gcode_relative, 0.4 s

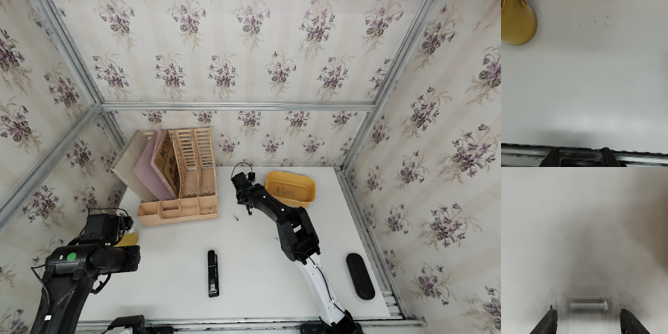R 526 -52 29, 54 -9 -84, -13 -99 1, 45. L 181 314 211, 33 3 -94, 7 -100 -1, 28. Camera -63 -26 883, 68 -3 -73, -2 -100 2

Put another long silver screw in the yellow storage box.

T1 G91 G1 X0.7 Y2.4 Z-10.3 A0.0 B0.0 C0.2 S44.3
T2 G91 G1 X0.0 Y0.0 Z0.0 A0.0 B0.0 C0.0 S27.6
